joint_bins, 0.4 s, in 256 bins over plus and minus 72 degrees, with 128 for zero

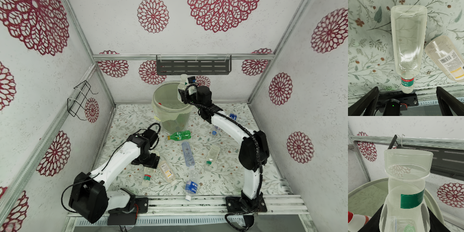R joints 29 115 101 7 0 1, 538 4 341, 86 49 -11, 49 -87 0, 55. L joints -28 75 56 -71 0 -16, 178 213 117, -1 1 -100, -20 -98 -1, 89. Camera -119 64 892, 64 0 -77, -1 -100 -1

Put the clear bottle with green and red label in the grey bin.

128 128 128 128 128 128 255 128 128 128 128 128 127 240
